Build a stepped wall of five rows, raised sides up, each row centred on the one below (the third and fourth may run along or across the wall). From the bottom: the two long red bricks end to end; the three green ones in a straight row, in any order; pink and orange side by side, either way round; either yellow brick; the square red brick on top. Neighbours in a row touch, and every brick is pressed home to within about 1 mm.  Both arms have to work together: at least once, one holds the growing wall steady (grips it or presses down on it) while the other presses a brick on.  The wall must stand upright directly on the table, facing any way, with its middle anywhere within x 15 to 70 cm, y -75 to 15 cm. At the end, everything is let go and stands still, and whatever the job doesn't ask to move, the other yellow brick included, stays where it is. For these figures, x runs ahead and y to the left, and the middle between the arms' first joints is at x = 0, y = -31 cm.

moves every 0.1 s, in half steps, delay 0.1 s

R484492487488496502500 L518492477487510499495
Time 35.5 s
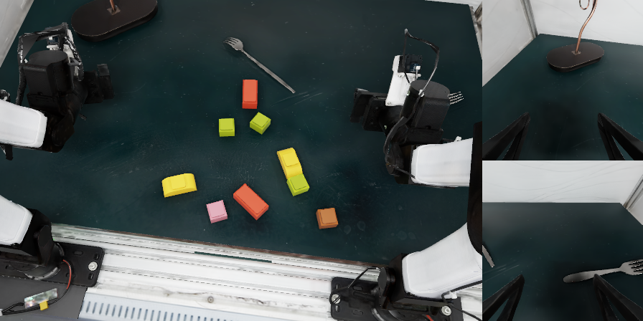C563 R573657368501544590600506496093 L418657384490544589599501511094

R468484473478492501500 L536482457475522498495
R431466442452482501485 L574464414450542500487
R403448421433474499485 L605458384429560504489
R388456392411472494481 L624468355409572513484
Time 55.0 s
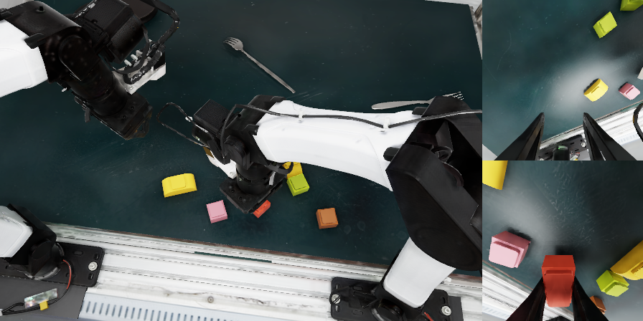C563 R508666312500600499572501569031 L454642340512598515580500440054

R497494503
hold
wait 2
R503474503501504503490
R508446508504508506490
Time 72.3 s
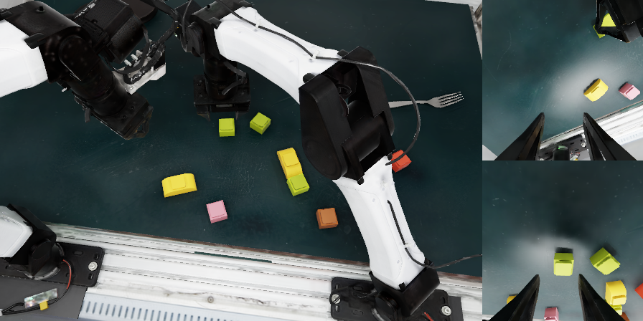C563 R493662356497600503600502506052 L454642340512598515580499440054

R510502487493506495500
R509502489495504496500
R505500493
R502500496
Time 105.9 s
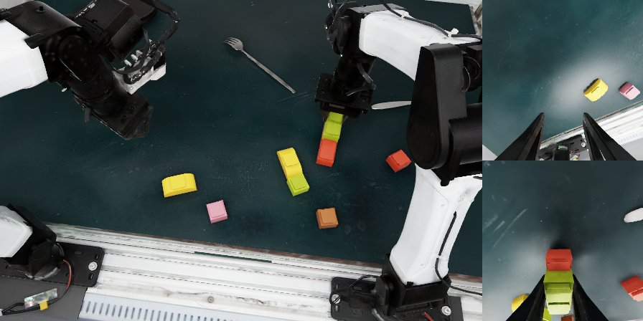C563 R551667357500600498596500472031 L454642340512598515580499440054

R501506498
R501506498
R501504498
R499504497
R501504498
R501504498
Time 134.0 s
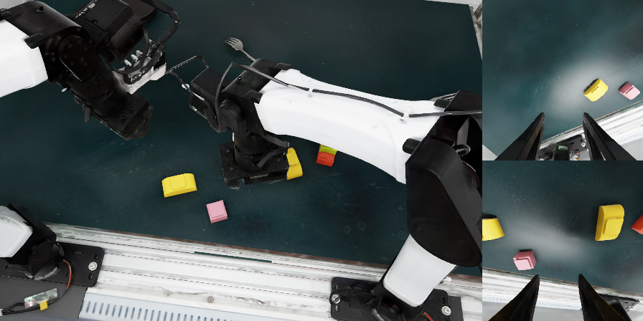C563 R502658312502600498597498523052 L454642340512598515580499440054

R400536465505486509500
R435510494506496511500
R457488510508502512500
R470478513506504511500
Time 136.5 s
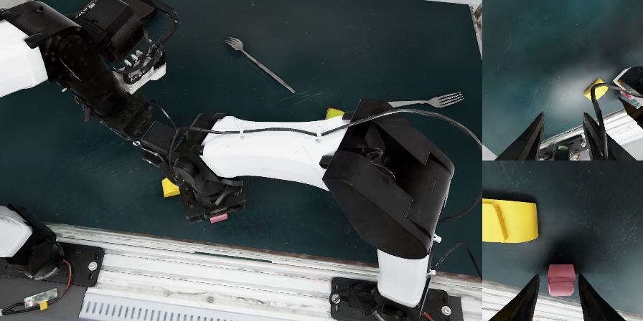C563 R490671308499600500596501528052 L454642340512598515580499440054

R507508499
R503504499
R500502500501500503460
R500500500499500502460
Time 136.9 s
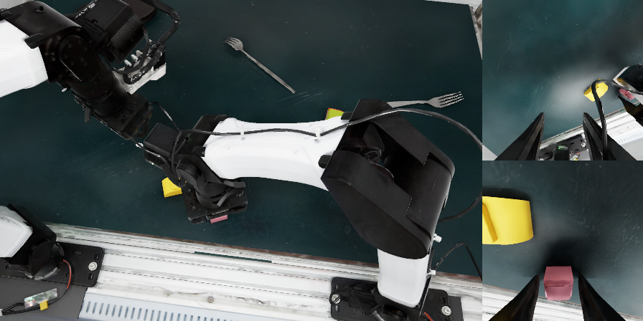C563 R490672308500600500596501528035 L454642340512598515580499440054

R500500500500500500466
R500498500500500500470
R500498500500500500470
R500498500500500500470
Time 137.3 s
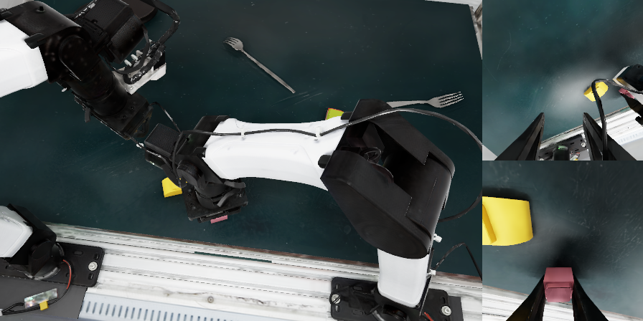C563 R491672308499600500596501528031 L454642340512598515580499440054

R500484500
R500472500
R500458500
R499442502
R495448502
R495456502
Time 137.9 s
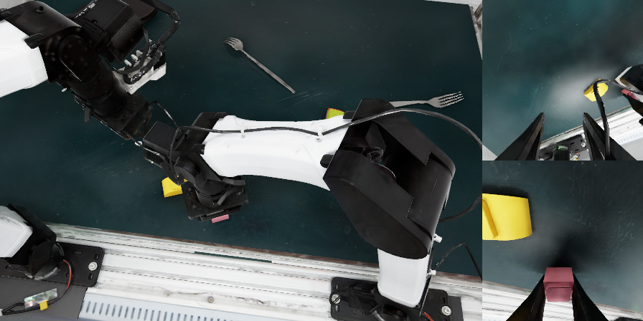C563 R491669308501600499596500528031 L454642340512598515580499440054

R497470501
R497476501
R495476502
R494476504
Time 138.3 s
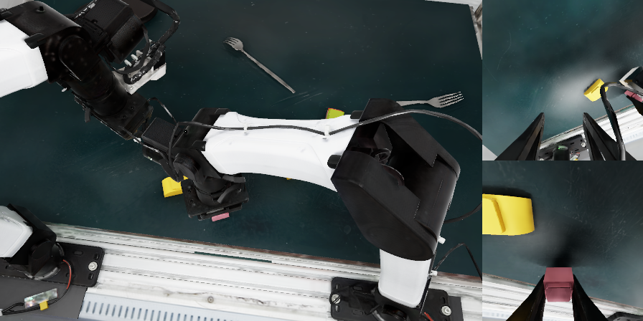C563 R491668307502600498596499528031 L454642340512598515580499440054

R492478503
R494484504
R497492501
hold
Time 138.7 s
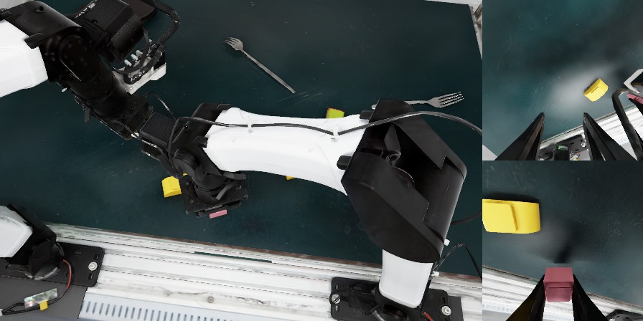C563 R490665308499600500596501528031 L454642340512598515580499440054

hold
hold
hold
R518454519506506507490
R539408536510512513490
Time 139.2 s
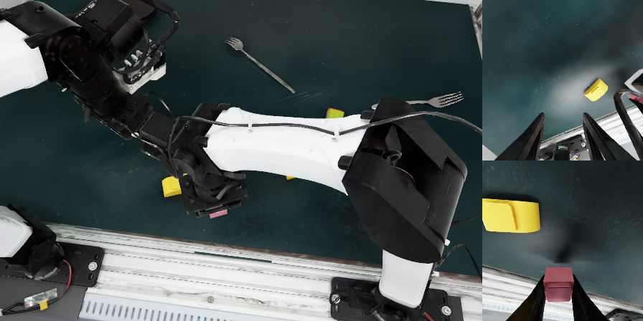C563 R491664308499600500596501527031 L454642340512598515580499440054

R584392567505522509490
R619402588500528500490
R641450596493530491490
R649492589489528486490
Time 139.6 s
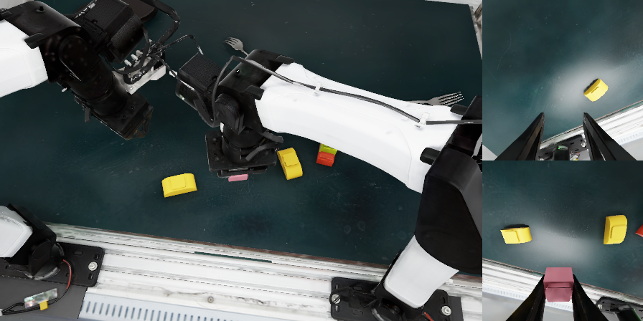C563 R506646324493600506599506508031 L454642340512598515580499440054

R647510583490526489490
R639508586494524493490
R636508594495524496490
R632510599497522497490
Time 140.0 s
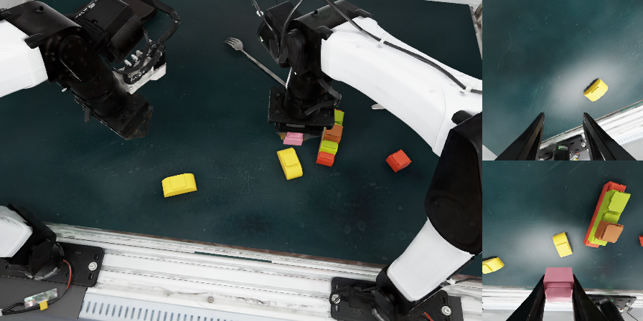C563 R531645339497600504599503486031 L454642340512598515580499440054

R620534596496520498490
R611558585494518498490
R571568557494508498490
R535566539
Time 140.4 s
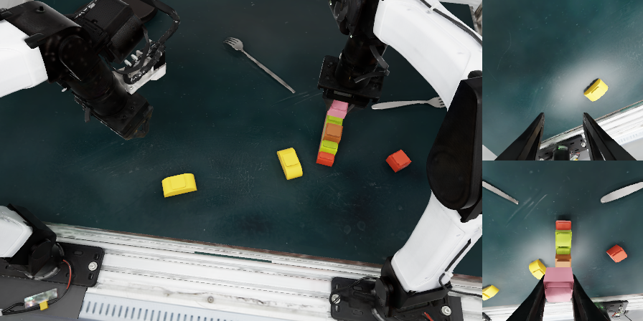C563 R551650353499600502595502469031 L454642340512598515580499440054

R506554520
R491552505500492500490
R491552496496494498490
R490548493496494498490
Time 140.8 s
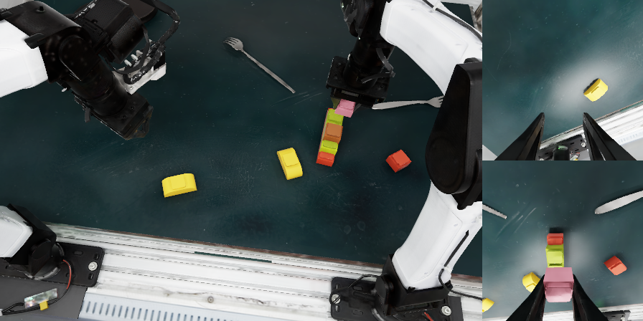C563 R553654355498600504595503469031 L454642340512598515580499440054

R488540497
R489538495
R489534495
R490532493
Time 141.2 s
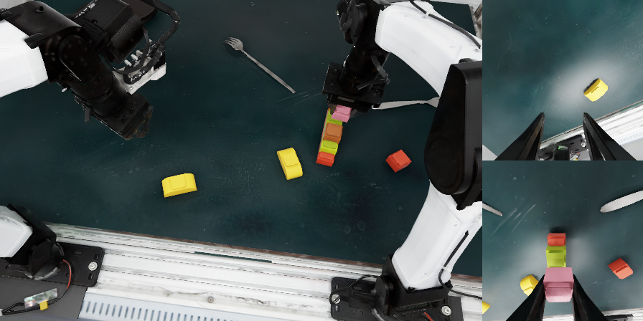C563 R551657354498600504596503471031 L454642340512598515580499440054

R492530494
R495526496
R497524497
R497524497
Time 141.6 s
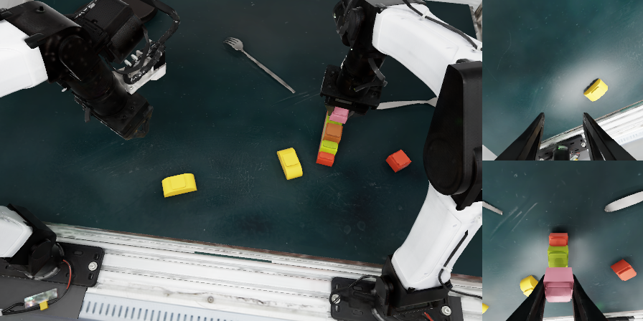C563 R551657354498600504596503471031 L454642340512598515580499440054

R498524495
R498522495
R499518497
R500512500
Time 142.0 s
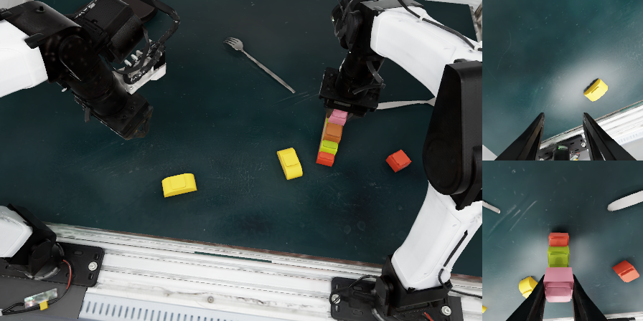C563 R550659354498600503596503472031 L454642340512598515580499440054

R501506498
R501502498
hold
hold
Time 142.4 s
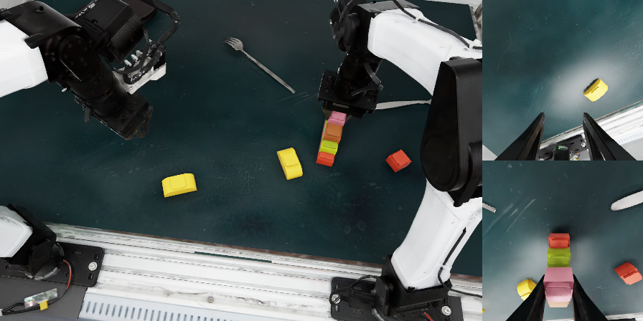C563 R550660354499600502596502472031 L454642340512598515580499440054

hold
R501498498
R497498497
R497498497
R497498497
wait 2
R500496500
R498496499
hold
R498496499
R498500499497500501490
R499504497
R499508497496500500490
R499510497
R500516496493500501490
R500520496491500500490
R500536491486500498490
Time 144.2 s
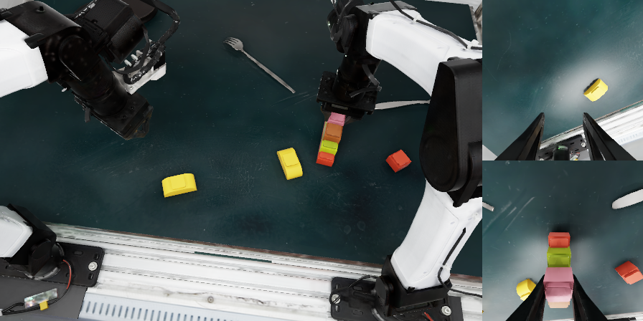C563 R550661353499600502596501472031 L454642340512598515580499440054

R501548487481500498490
R503558484477500497490
R502572479473500497490
R502570479476500496490
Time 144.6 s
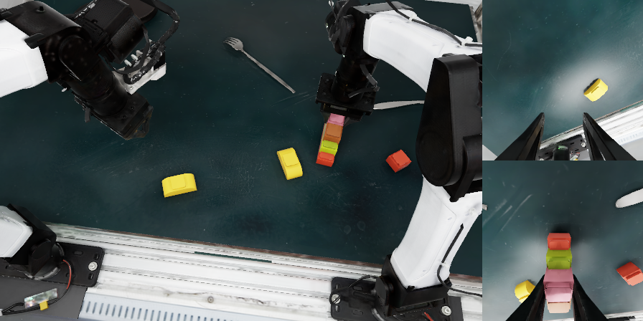C563 R550663353500600499596500472031 L454642340512598515580499440054

R500500500500500500490
R500500500
hold
hold
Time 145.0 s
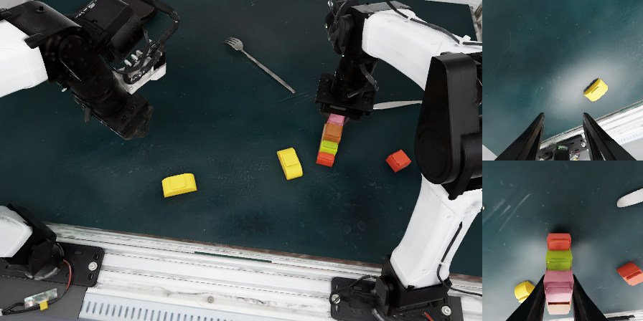C563 R550663353500600499596500472031 L454642340512598515580499440054

hold
hold
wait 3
R500498500498500499522
R500494500498500499522
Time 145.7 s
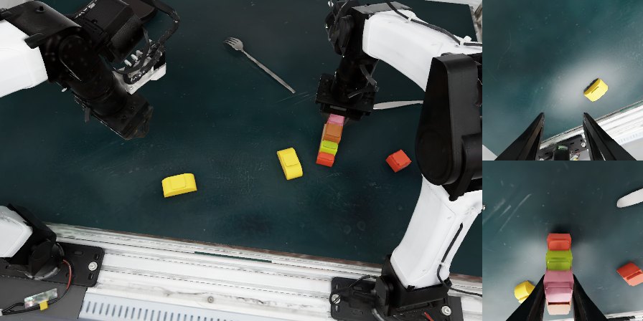C563 R550663353500600499596500472032 L454642340512598515580499440054

R500478500498500499520
R500462500
R496420498508498501500
R490380502518494503500
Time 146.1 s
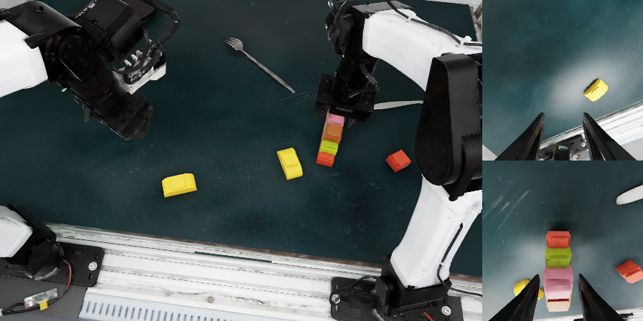C563 R550661352500600498596499472051 L454642340512598515580499440054

R458386471515470505500
R429404443512448503500
R401466411498426499500
R391520394485416495500
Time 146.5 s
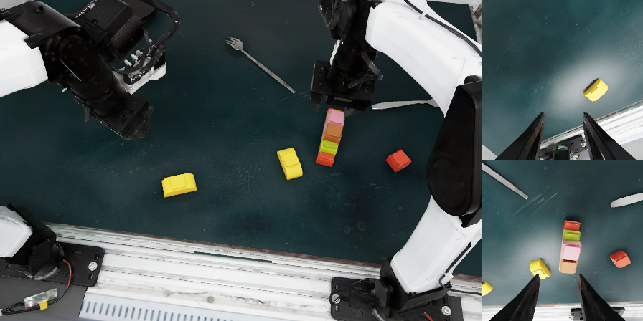C563 R539647347497600506600503492051 L454642340512598515580499440054

R418560412485430494500
R443572440492446499500
R472562479499470502500
R486546507505484504500
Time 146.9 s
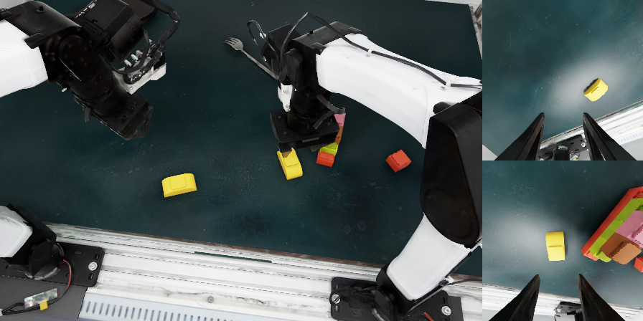C563 R529659331502600496597499524051 L454642340512598515580499440054

R487520520508492506500
R490510518505494504500
R494504513
R496502509
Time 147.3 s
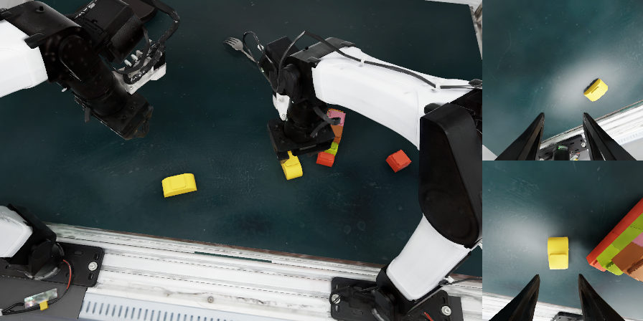C563 R527661333500600499597501526051 L454642340512598515580499440054

R499502506
R499502506
R498500504
R496496505
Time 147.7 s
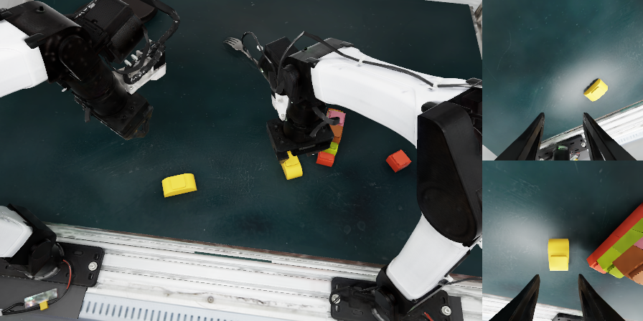C563 R527662333500600498596500527051 L454642340512598515580499440054

R496494505
R496494505
R497494503
hold
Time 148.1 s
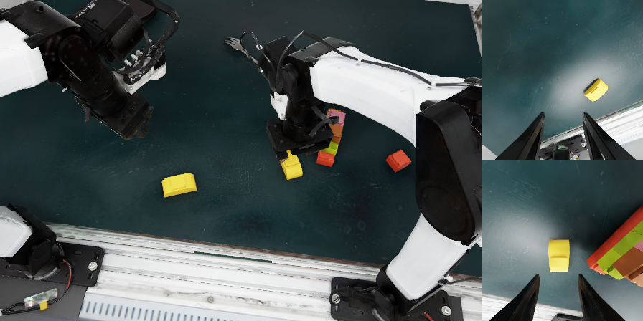C563 R527662333500600499596501528051 L454642340512598515580499440054

hold
hold
hold
hold
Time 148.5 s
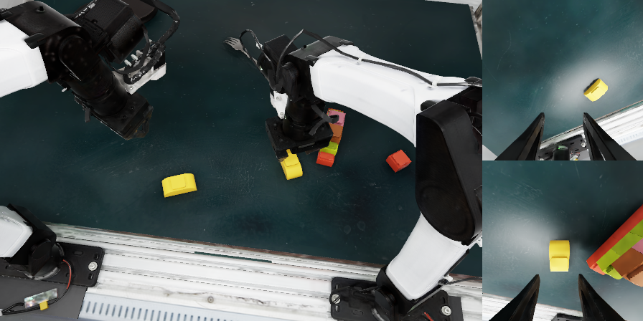C563 R527661334500600499596501528051 L454642340512598515580499440054

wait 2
R500528500
R500554500502502501500
R501568498
R502568496
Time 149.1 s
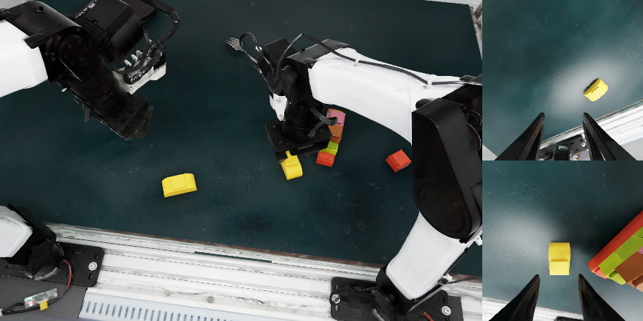C563 R527666333500600498596500528051 L454642340512598515580499440054

R498544504
R497522507505502504500
R498512504
R501510498
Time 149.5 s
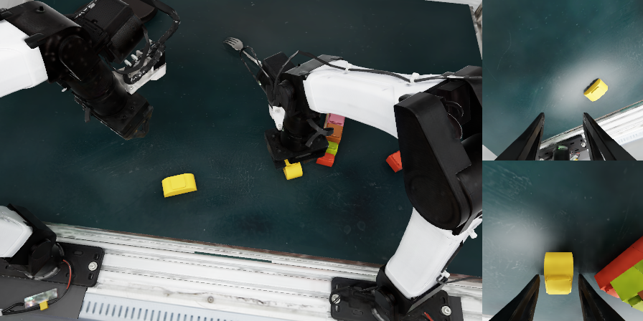C563 R527671334500600499596501528051 L454642340512598515580499440054

R502510494
R502510494
R502506494
hold
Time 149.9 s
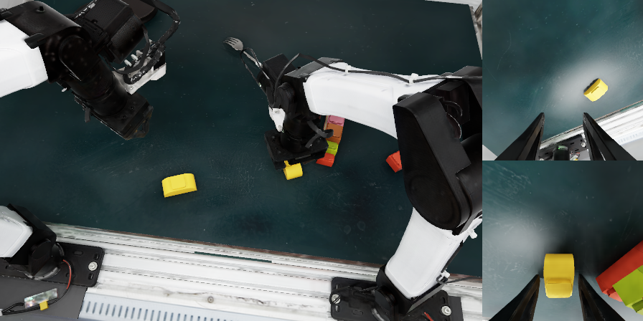C563 R527672333499600499596501528051 L454642340512598515580499440054

R502500501500502500460
R502500501500502500460
R502498501500500500466
R500498500500500500470
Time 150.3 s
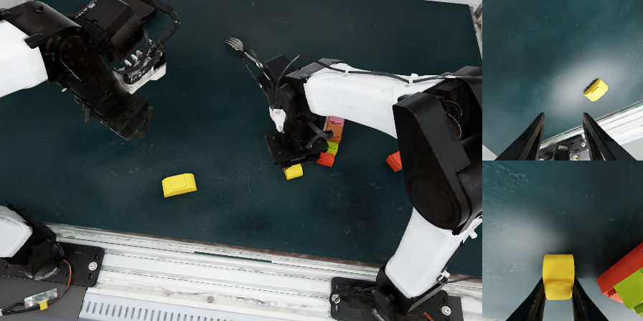C563 R527672333499600499596501527031 L454642340512598515580499440054

R500498500500500500470
R500500500500500500470
R500486500
R500474500
R500458500
R498444504
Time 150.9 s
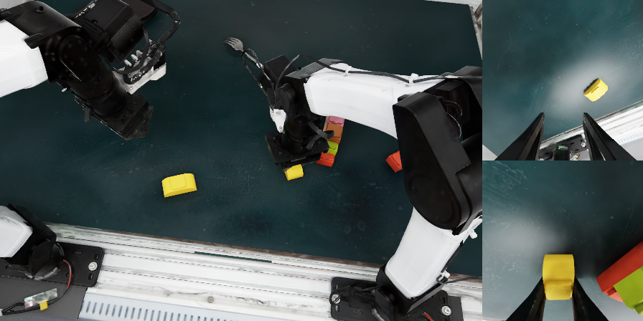C563 R528672332500600497596501527031 L454642340512598515580499440054

R495448507
R496460505
R499474502
R499480502
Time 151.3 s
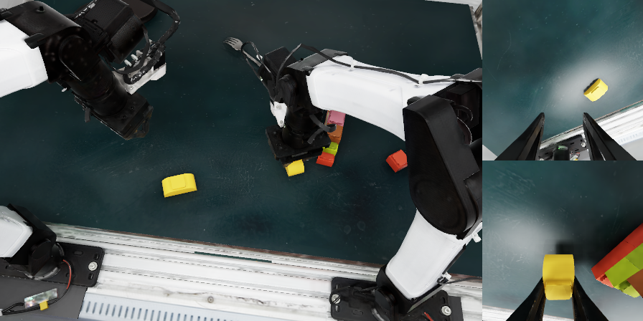C563 R528668333500600498596501527031 L454642340512598515580499440054

R498480506
R496480505
R495482507
R497484507
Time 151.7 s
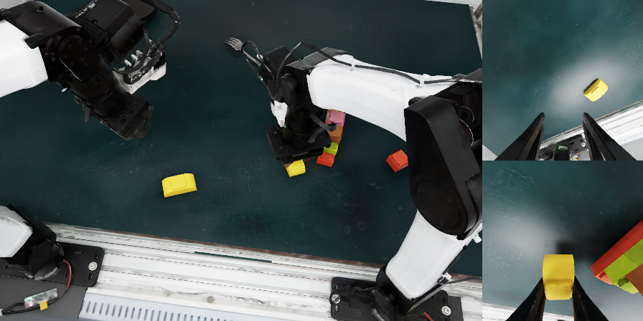C563 R527666333500600498596501527031 L454642340512598515580499440054

R498492504
hold
hold
hold
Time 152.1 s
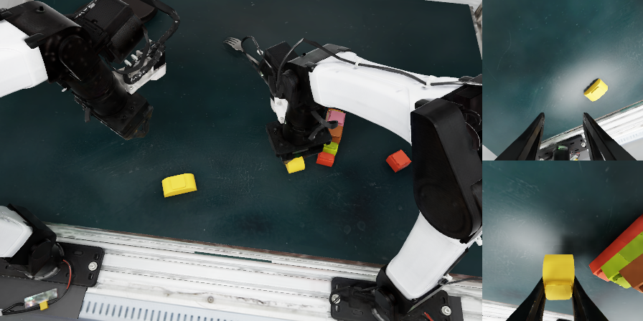C563 R527665333499600499596501527031 L454642340512598515580499440054

R500474500
R500446500502500501490
R517416516502516501490
R536402527502532501490
R580434548498564499490
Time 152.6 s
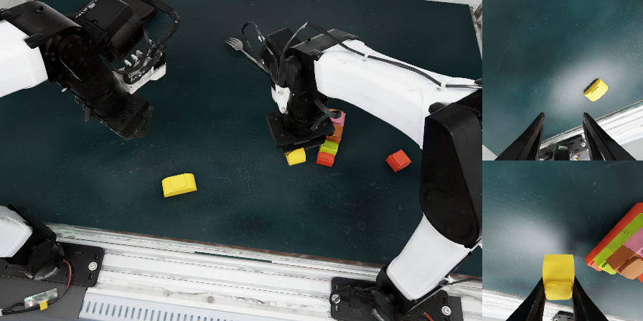C563 R528654337497600503598502522031 L454642340512598515580499440054

R610474559494588498490
R601514548493584497490
R575536539493568497490
R537544520493538497490
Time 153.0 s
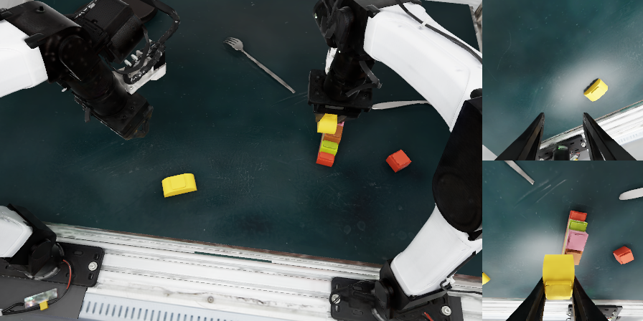C563 R545649346497600504598503479031 L454642340512598515580499440054

R516540513494518498490
R510534511496508498490
R510534507
R511536505
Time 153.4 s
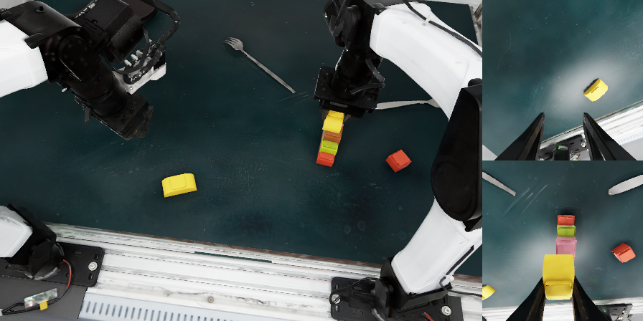C563 R546651348497600504596504473031 L454642340512598515580499440054

R510536502
R507536499494500498490
R503534497494500498490
R503532497494500498490
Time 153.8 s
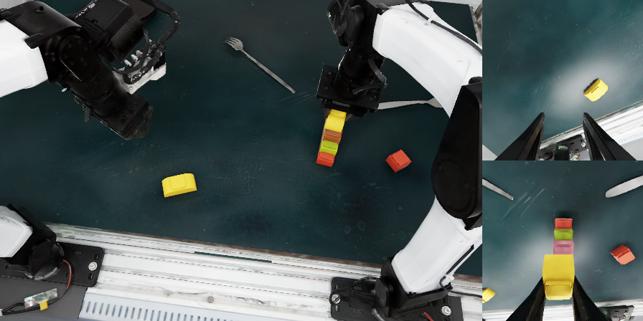C563 R547652349497600505596504472031 L454642340512598515580499440054

R503528497494500498490
R503528497494498498490
R503526497494498498490
R503518499
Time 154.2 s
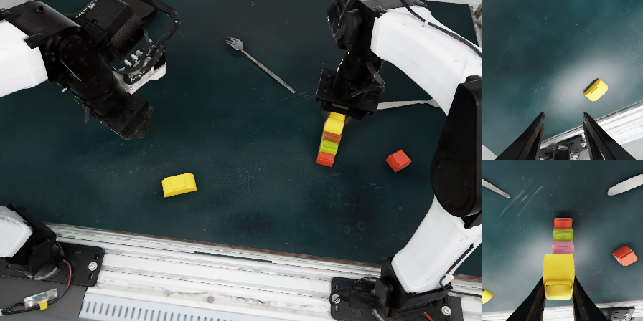C563 R547654348498600503596503471031 L454642340512598515580499440054

R502508501
hold
hold
hold
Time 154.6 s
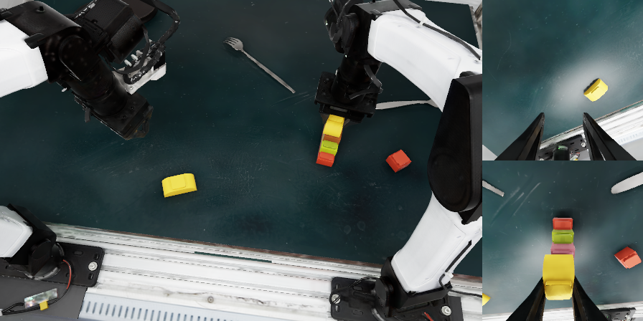C563 R547655348498600502596503472031 L454642340512598515580499440054

hold
R505498498
R507498499
R510498498
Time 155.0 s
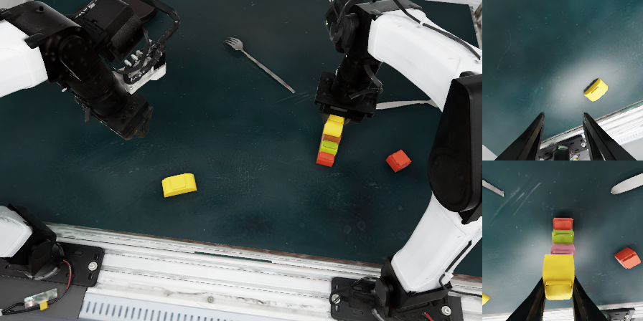C563 R548655348498600502596503472031 L454642340512598515580499440054

R507498499
R505498498
hold
hold
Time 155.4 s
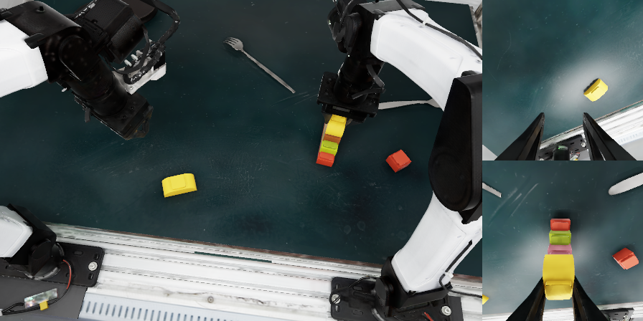C563 R548655348498600502596503472031 L454642340512598515580499440054

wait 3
R501502498496500498490
R502506496
R502510496494500498490
R502514496494500498490
R500518496492500499490
R500520496490500498490
R501532494486500496490
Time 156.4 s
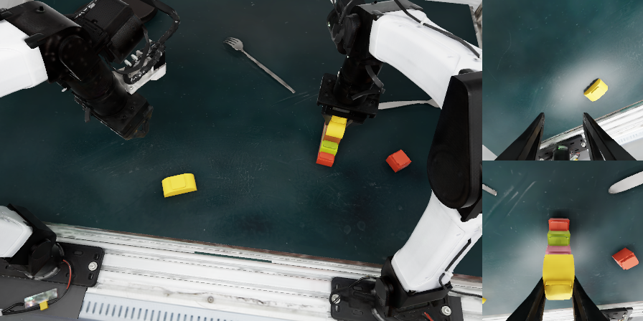C563 R549657348499600501596501472031 L454642340512598515580499440054

R502544490482500497490
R502558486476500494490
R503572482475500493490
R503572482476500494490
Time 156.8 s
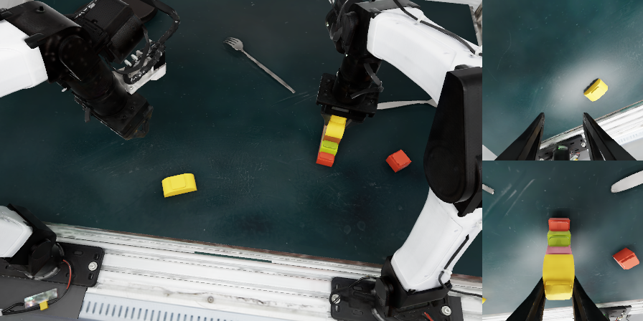C563 R548658348499600497596500472031 L454642340512598515580499440054

R504564480478500495490
R504534486491500496490
R503502493503500499490
R502504494
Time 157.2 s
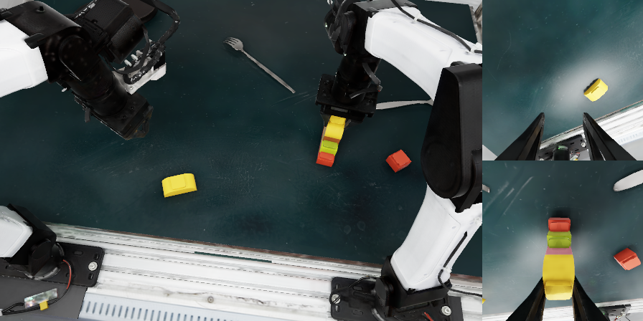C563 R548658348499600497596500472031 L454642340512598515580499440054

R502506494
R502506494
R502506494
R502506494
R502506496
R502506496
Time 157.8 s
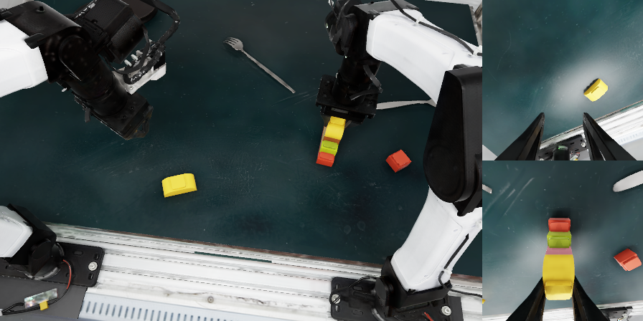C563 R548658348499600499596501472031 L454642340512598515580499440054

R502506496
R502506496
R502506496
R502506496
R502506496
R502506496
R502500496498500499522 L526506500509496495500
R501492498498500499522 L550512500516492489500
R501476498498500499520 L604526501534484478500
R498456504 L638532508549474467500
